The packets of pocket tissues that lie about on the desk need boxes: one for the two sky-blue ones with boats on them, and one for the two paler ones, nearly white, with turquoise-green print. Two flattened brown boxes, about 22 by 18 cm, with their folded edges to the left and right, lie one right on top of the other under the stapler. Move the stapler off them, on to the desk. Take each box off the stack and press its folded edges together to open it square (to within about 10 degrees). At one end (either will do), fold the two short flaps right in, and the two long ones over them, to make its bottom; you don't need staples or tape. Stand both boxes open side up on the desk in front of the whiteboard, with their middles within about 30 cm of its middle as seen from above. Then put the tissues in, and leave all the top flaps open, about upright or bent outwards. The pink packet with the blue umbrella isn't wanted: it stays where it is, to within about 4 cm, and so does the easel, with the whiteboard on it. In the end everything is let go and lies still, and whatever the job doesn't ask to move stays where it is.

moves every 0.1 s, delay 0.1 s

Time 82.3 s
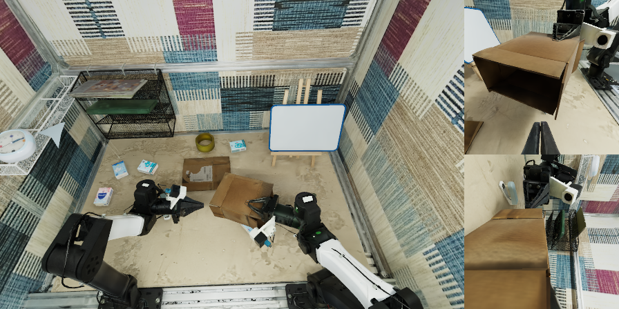C552 R507676338409514540487401506003 L470689340600508506506497400000

L517498469
L522490483503497498500
L526489498502497498500
L525493521500496499500
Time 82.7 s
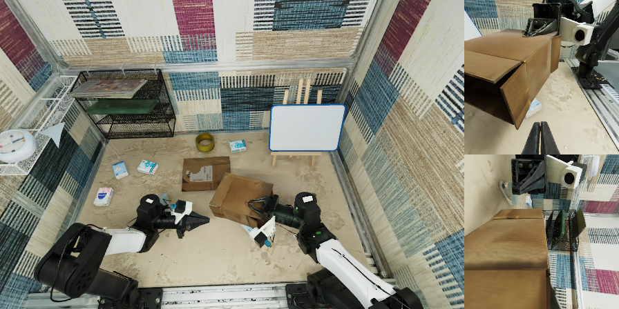C552 R507676338409514540487401506003 L477690328600508503503499400000

L524497536499495500500
L528496540499495500500
L532495534500497499500
L523497523
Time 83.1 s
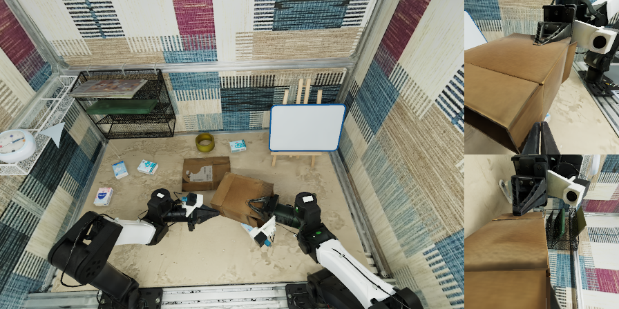C552 R508676338410514541487401506003 L485689335600508505505500400000

R498500498 L512498520
R496499496 L496499526
R496499495 L486500535
R496499495 L479502542
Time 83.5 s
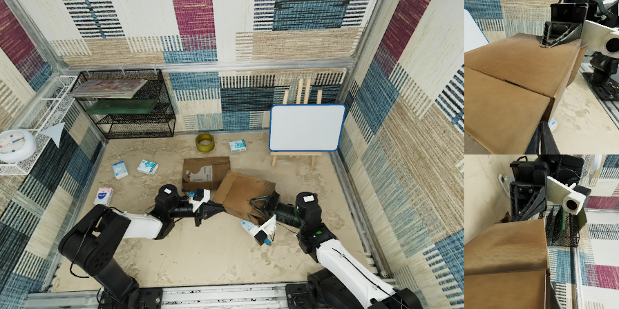C552 R508676339411514542487401506003 L488689340600508506506499400000

L482504544
L489506541
R501500502 L495507541498504501500
R501500502 L500507541498503501500
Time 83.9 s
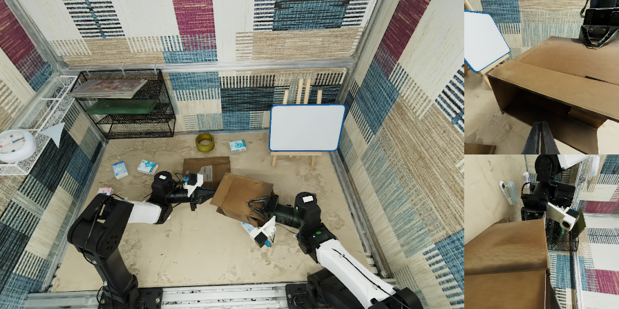C552 R507676338409514540487401506003 L483688355599506510510501400000

R501500502 L504508542498503501500
R501500502 L506509542497502501500
R501500502 L517508535496502501500
R501500502 L526507528496502501500
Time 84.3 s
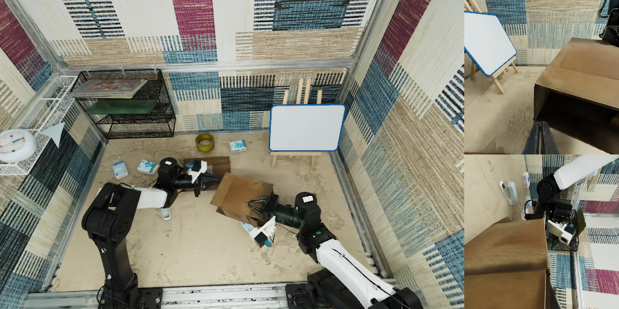C552 R507676338409514540487401506003 L486688368599506508508502400000

R501500502 L528506521496501501500
R501500502 L528507505496500501500
R501500502 L523508492495499501500
L511508479495499501500
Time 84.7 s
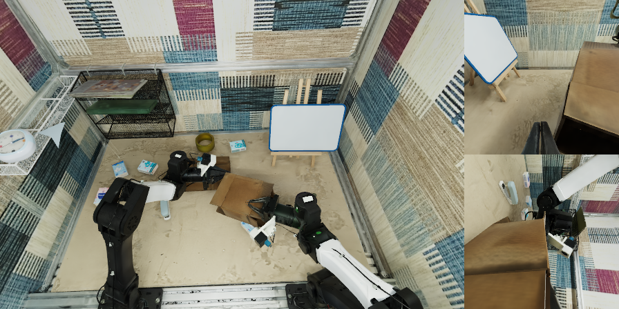C552 R507676338409514540487401506003 L494687372600506506506503400000

L500507470496498501500
L501499464
L507488465
L507485478503499498500
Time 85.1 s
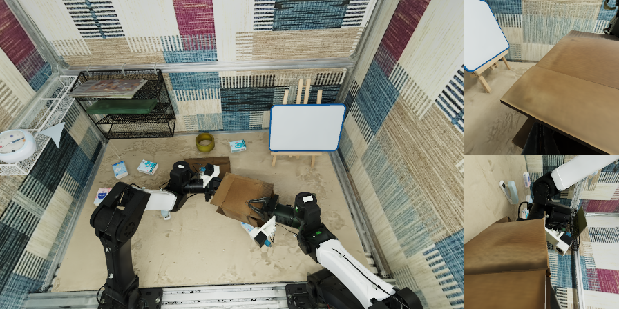C552 R507676338410515540487401507003 L495692362599509507507496400000

L502489489503499498500
L483491501
L467492506
L458490506
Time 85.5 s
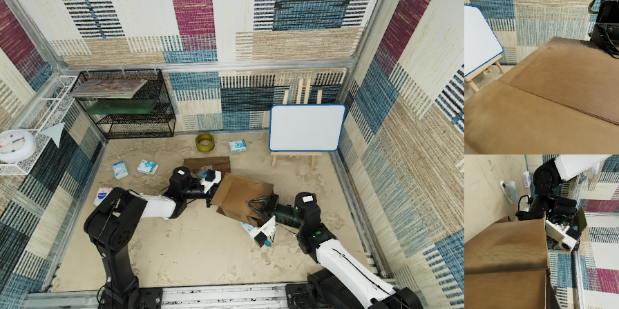C552 R507676338410515540487401507003 L495689356599508506507498400000

L455474503
L457462494500503500500
L475456484500505500500
L492458478499505500500
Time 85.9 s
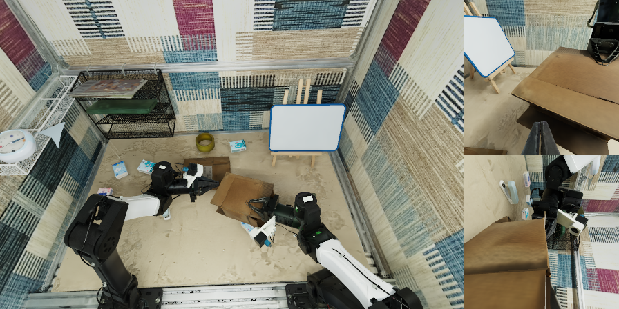C552 R507676338410515540487401507003 L481680359599507511511501401000

L513479479496504501500
L526496482495503501500
L526519489495501501500
L518534496495499501500
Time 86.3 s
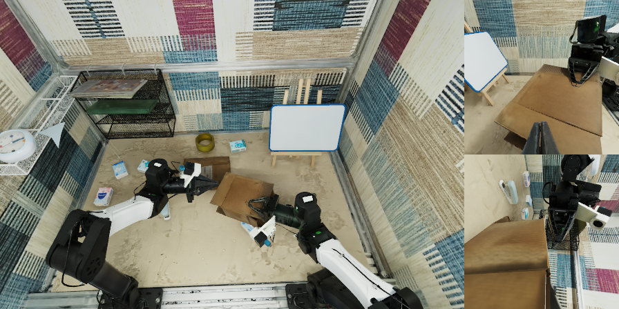C552 R507676338410514540487401506003 L485671351600506506506503400000

L516542500496498501500
L520542500497497501500
L516527501
R500497499 L508518502
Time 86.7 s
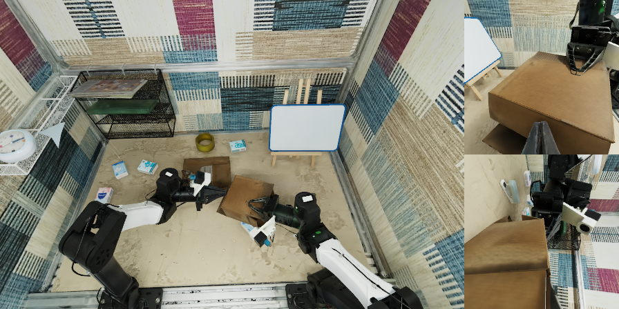C552 R508677338410515541487401508003 L490682349600507506506500400000

R499496499 L490517508
R499497498 L477522512
R499498498 L468527515
R499499498 L470535514
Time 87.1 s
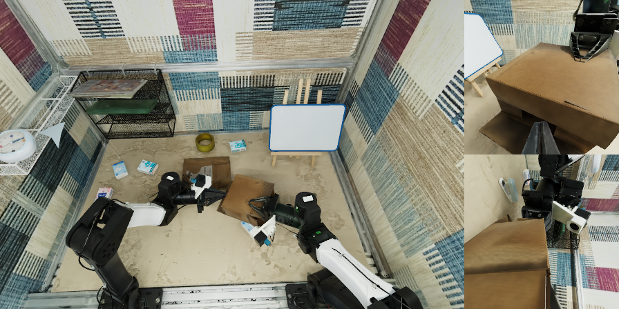C552 R508676339410514541487401506003 L488687351599507508508500400000

R499499498 L479540507500503500500
L486545501501504500500
L501541494501504499500
L514535490503503499500
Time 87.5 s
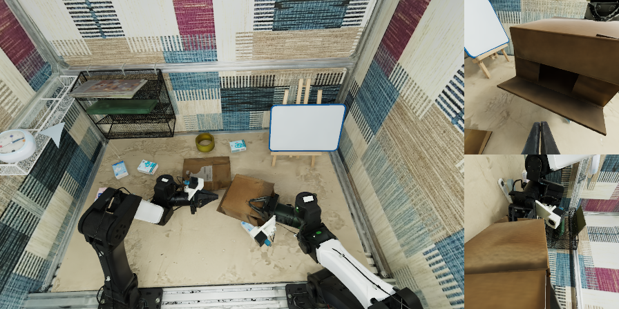C552 R508676338410514541487401506003 L482699354599509509510496401000

L524516489504502498500
L531499488503501498500
L522479494503500498500
L510467501
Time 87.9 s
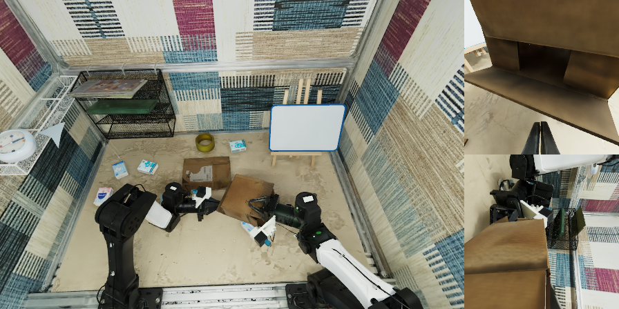C552 R508676338410514541487401506003 L489705349600508505505498400000

L506457504500497499500
L510455502
L508470502497498501500
R500503500 L506483503496499501500
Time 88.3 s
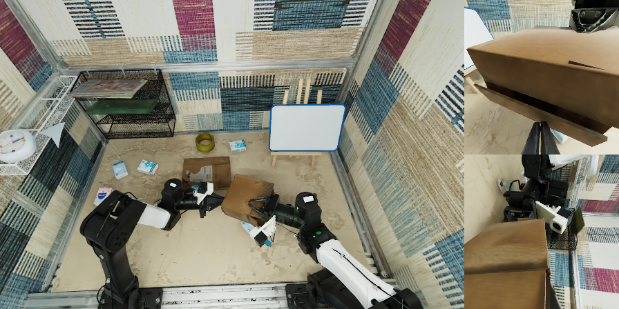C552 R507675338410513541488401505003 L491692348600506507507502400000

R500503501 L495497508496499501500
R500502501 L489501510
L484502512
L483502511
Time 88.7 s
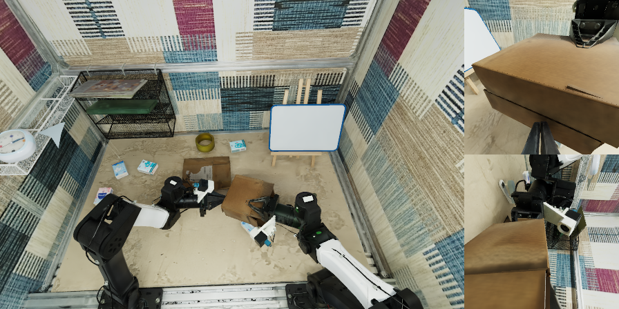C552 R507676338410514541487401506003 L491690349599507508508500400000

L486503508
L490504505
L491505504499503501500
L491506505
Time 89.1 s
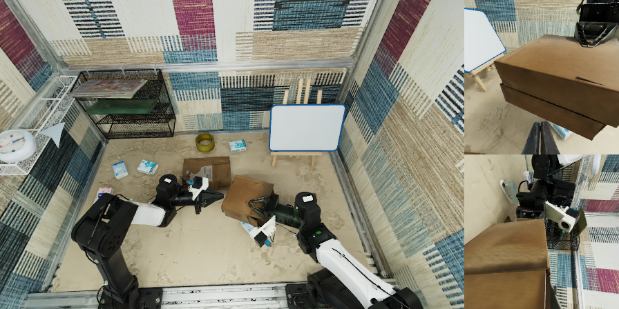C552 R507676338410515540487401507003 L487690351599506509509500400000

L490506505
L491505505
L494504505
L497504504
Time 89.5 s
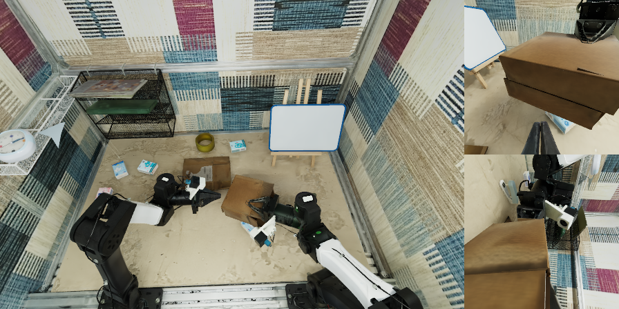C552 R507676338410515540487401507003 L484691352599507508508500400000

L498504503
L498504504
L498504504
L498504504
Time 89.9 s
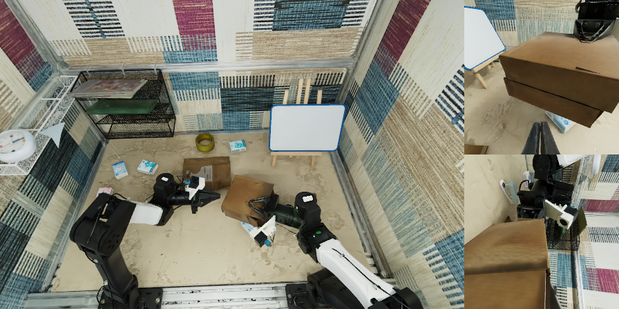C552 R507676338410515540487401507003 L484691351599507507507500400000

L499504504
L500503502
hold
hold
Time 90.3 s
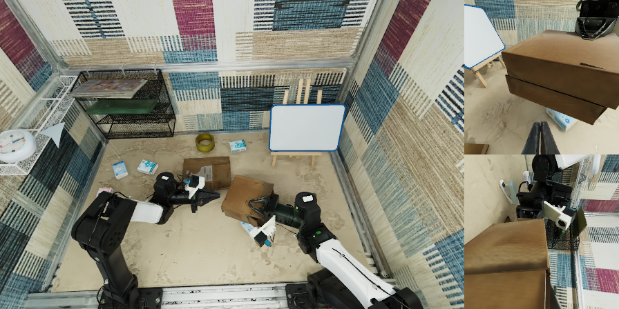C552 R507676338410515540487401507003 L484692352600507506507499400000

hold
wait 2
R506501514495506497500 L487499500
R512502528491511495500 L475499499
R517504539486515493500 L470494493501498505506
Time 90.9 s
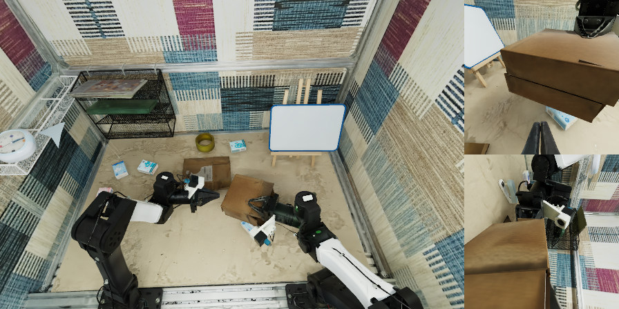C552 R507675340410515541487401507003 L482692353600507507507499400000

R521510543483518491500 L472489483502497510506
R524516540480518490500 L476492474505497516506
R526519538479519490500 L476505472505496521505
R530521536478519489500 L473524475502493526506
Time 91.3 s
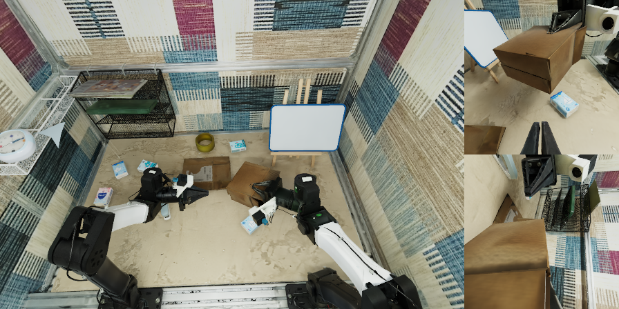C552 R513673354419526553483404520003 L473686351598514512511507401002

R531522533477520489500 L470533478500491529505
R534523530476520489500 L469531479502491530505
R536523527476520489500 L469527479504492530500
R540525524475520488500 L469527485505491530500
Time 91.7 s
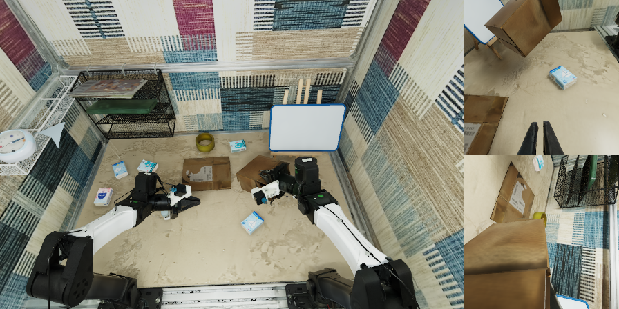C552 R521674366433542561480410539003 L465692345591537520516514402006

R542526521475519488500 L470528489505491529500
R543528516474519488500 L471532497505491529500
R544529511474519488500 L473535501505491530500
R546530506473518488500 L476535508505490530505
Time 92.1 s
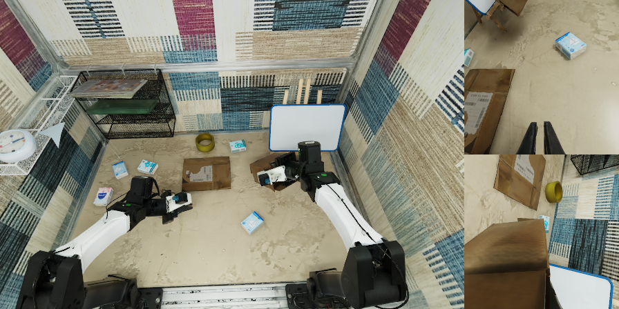C552 R532676377450559563481421558003 L457697344576557531519526405006

R547529503473518488500 L480533512506490529505
R549530499473518488500 L485529518506490529505
R548531494473517487500 L487527524507490529500
R549532489472516487500 L490519532509489529500
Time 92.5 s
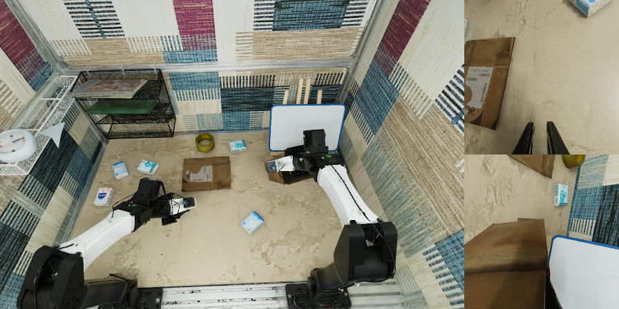C552 R546680383468575558485436575003 L453707347555574537517534407012

R549532485471516488500 L492511539512489528500
R549531481471516488500 L493507541513489527500
R549531477471515488500 L493506541513488527500
R548531473471514489500 L492507539512488527506
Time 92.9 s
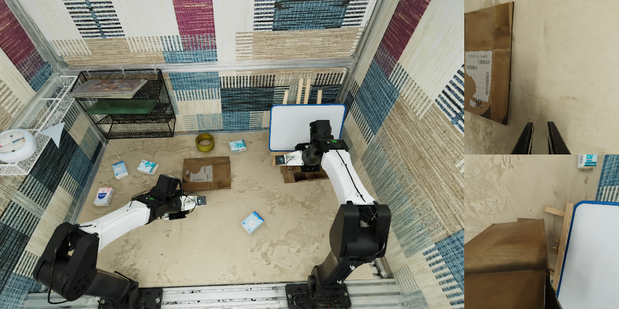C552 R560686385485588545492453588003 L453714356531584545511544411013

R547531471471513489500 L492506539512488527506
R542533471470512490500 L492510535511489523500
R537534472470510492500 L493514530510490519500
R525540477470506496500 L494512520508492512500
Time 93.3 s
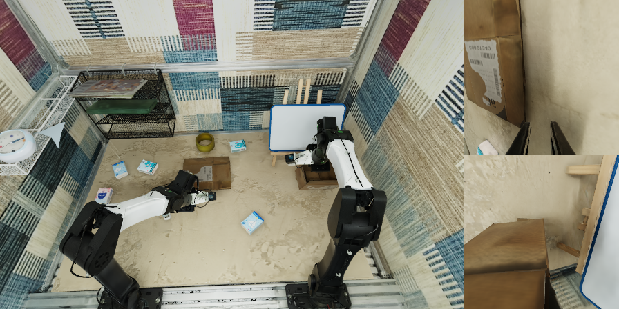C552 R574693384499596528501472596003 L453719366507585552504552415019

R516545481470503499500 L496507513507495507500
R508539480475502501500 L499497509507496503500
R503530477481501501500 L501494508506497501500
R501516474486500501500 L501495505505498500500
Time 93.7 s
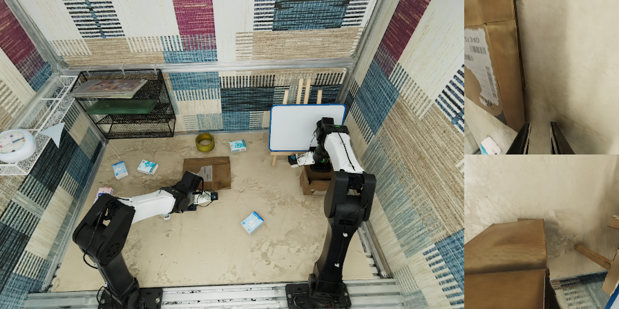C552 R579704386502599510504490599003 L452723370498583555503555417019

R501508476489500500500 L501496503504498500500
R502508476489500500526 L501497502503498500500
R502508476489500500526 L500498501502498501500
R501508476489500500515
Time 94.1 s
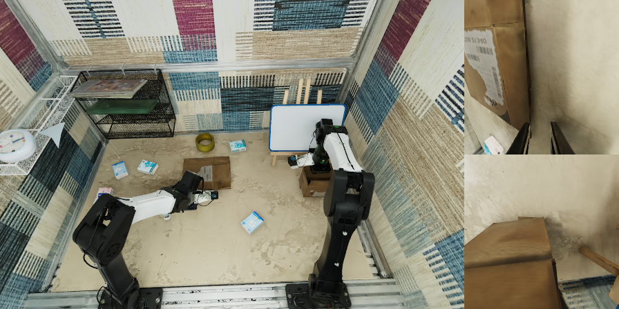C552 R579705386502600509504491599020 L452722371498582557503557418019

R501508476489500501500
R501507477490501501500
R501507480491501501500
R500490484494500500500
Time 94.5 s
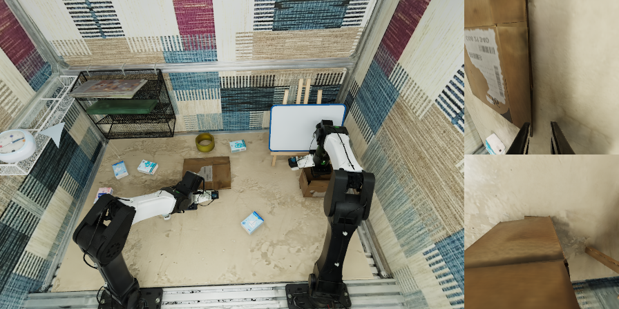C552 R579706383502600504505495600028 L452722371496582558504558419019

R499472491497500500500
R499457496
R499462502
R499463500505500500500
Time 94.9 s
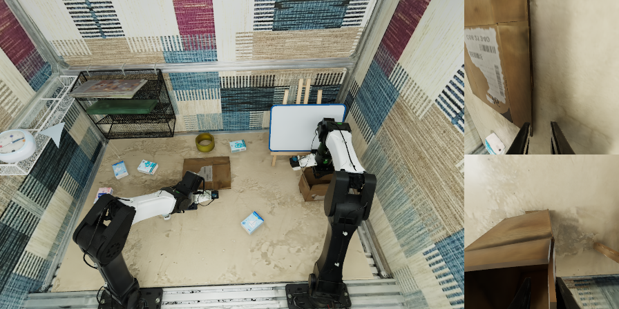C552 R579699380502600501505499600028 L452722371496581558504558419019

R498463496506500499500
R498452498510500499500
R499454501512500499500
R489458502511500501500
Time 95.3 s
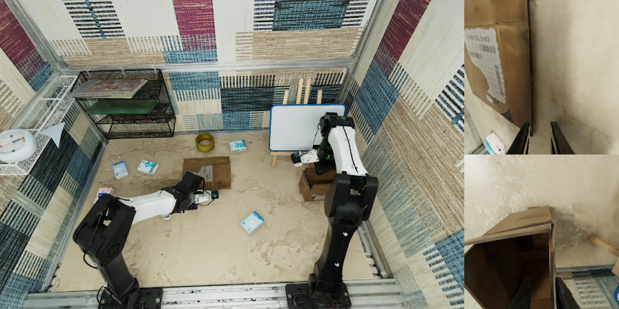C552 R579692379502600502505498600028 L452722371496581558504558419019

R479467501507500504500
R467480506505500508500
R456490510505500512500
R448499512504500514500
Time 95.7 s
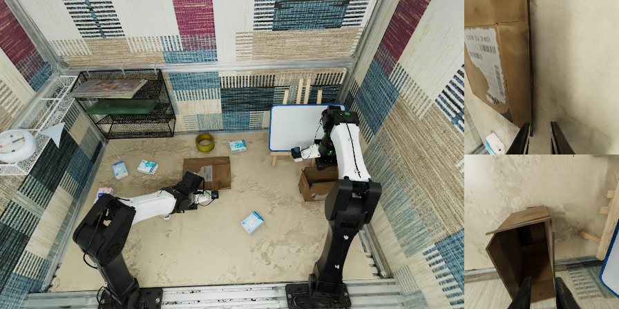C552 R576685379500600507506493600028 L452722371496581558504558419019

R446503514503500515500
R447507516503501516500
R447510518503501516500
R447513519503502516500
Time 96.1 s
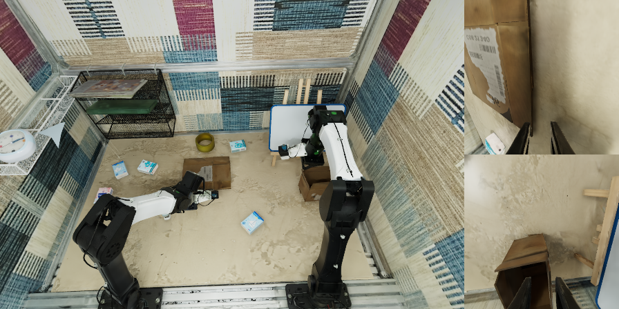C552 R562685380489599507506493600028 L452722371496581558504558419019

R446513520503501516500
R445512520503501517500
R445512521503501517500
R444512520503502517500
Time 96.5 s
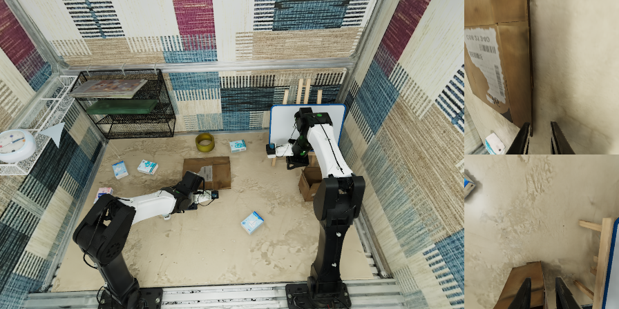C552 R548689383477597507507495600028 L452722371496581558504558419019

R444511520503502517500
R443511519503501517500
R443510520504501518500
R444511520503501518500
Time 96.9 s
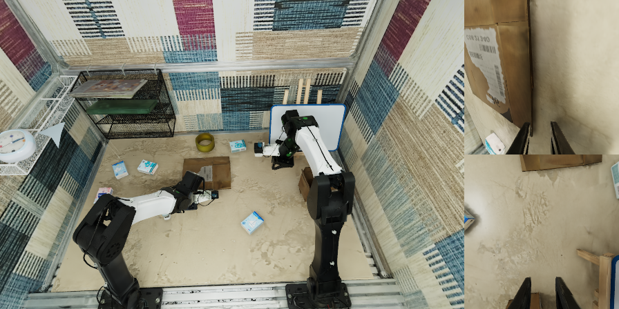C552 R535693386466594507508496600028 L452722371496581558504558419019

R444510520503501518500
R443510520503501518500
R442509519503501518500
R441508518503500519500
